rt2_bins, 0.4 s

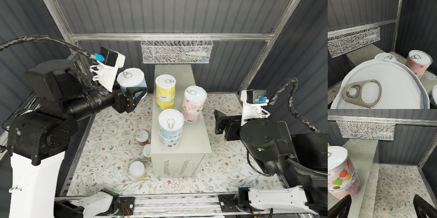R 208 -160 453, 96 5 -28, 6 -100 2, 90. L 263 140 527, 70 -68 -21, -69 -72 1, 74. Camera -51 60 794, 63 -1 -77, -2 -100 -1

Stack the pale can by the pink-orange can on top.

0 128 128 128 128 128 128 0 117 113 137 131 132 119 165
